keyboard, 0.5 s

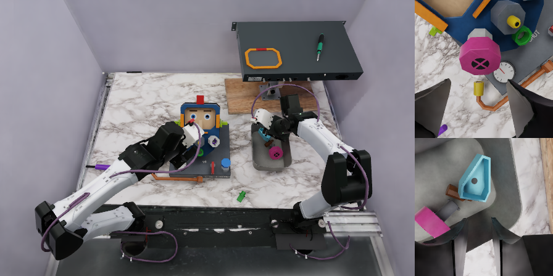R 293 863 517, -22 89 40, 33 -32 89, 30. L -105 758 397, 31 68 67, 66 35 -66, 75. Camera 956, 0 87 49, 100 -1 0

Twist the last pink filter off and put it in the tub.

R> r12 w1 L> d1 r1 s1
